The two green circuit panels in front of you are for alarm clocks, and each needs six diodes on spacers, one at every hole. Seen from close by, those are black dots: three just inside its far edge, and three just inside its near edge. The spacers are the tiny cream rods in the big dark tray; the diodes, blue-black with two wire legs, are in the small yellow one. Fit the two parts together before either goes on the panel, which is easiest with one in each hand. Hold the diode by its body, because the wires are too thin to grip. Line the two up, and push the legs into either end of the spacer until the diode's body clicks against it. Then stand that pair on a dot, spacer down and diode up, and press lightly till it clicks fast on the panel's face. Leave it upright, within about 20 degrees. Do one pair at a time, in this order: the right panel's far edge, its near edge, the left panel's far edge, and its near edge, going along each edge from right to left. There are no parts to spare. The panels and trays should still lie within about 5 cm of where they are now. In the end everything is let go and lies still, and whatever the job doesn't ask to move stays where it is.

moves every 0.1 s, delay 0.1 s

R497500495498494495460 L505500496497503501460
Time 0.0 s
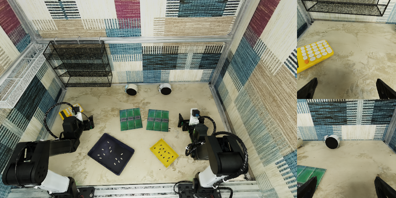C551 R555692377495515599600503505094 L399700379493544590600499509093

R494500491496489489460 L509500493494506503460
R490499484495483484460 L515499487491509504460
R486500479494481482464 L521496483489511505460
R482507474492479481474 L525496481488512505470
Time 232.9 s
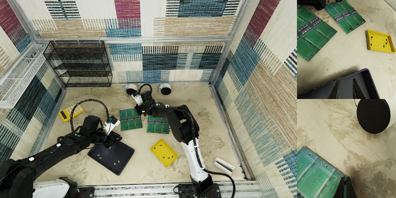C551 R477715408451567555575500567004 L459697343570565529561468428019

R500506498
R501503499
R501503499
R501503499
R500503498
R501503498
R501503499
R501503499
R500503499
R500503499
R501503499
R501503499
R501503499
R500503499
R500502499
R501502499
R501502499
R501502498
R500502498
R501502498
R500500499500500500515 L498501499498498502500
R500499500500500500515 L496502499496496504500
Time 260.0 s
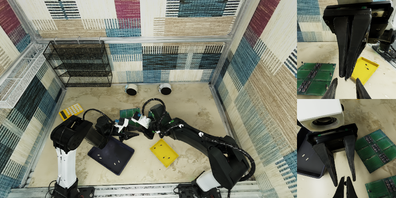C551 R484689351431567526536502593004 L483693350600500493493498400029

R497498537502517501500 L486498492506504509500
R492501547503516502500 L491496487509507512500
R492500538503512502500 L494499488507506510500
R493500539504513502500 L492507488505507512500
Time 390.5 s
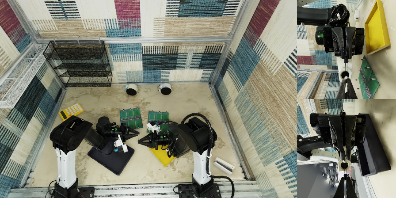C551 R483697336400504492505600492003 L484696347600505494495600492003

R499487504507502504500 L502485504507500496500
R499488504507502504500 L502485504506500496500
R499489503507502503500 L502487503506500497500
R500491502505501502500 L501491502504500498500
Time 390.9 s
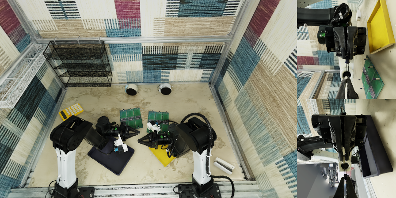C551 R483695336400502493503600494003 L484694348600503494497600496003

R500494501504501501500 L501494501
R500495501503500501500 L500495500
R500495501 L500496500
R500496500 L500497500
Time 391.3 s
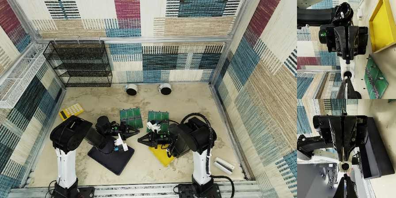C551 R483694337400502494502600497003 L484693349600502494498600498003

R500497500 L500497500
L500497500
L500497500
L500498500
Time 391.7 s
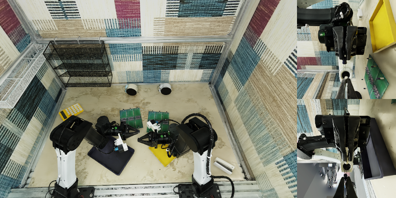C551 R483694337400501494501600499003 L484693349600502494498600498003

hold
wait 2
R500500507500504500500
R500500513500508500500
R500500514500508500500
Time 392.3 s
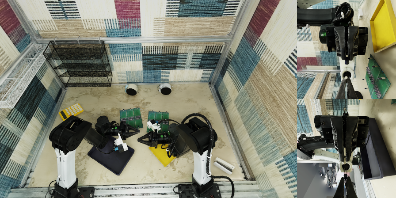C551 R483694337400501496501600499003 L484692349600501494498600499003

R501500516500510500500
R501500516500510500500
R501500515500510500500
R501500514500509500500
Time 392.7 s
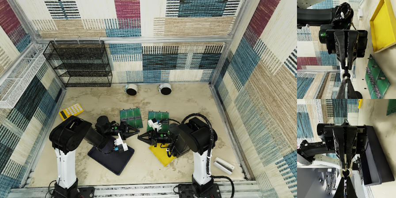C551 R483694341400501503501600499003 L484692349600502494498600498003

R501500512500507500500
R502500512500508500500
R502500514500509500500
R502500515500509500500
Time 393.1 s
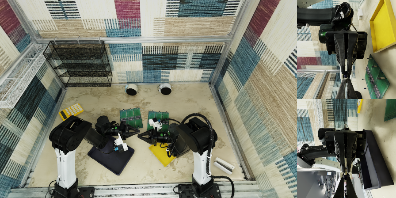C551 R483694343400501508501600499003 L484692349600502494498600498003

R502500511500507500500
R502500510500506500500
R501500509500506500500
R501500509500506500500
R501500509500506500500
R502500510500506500500
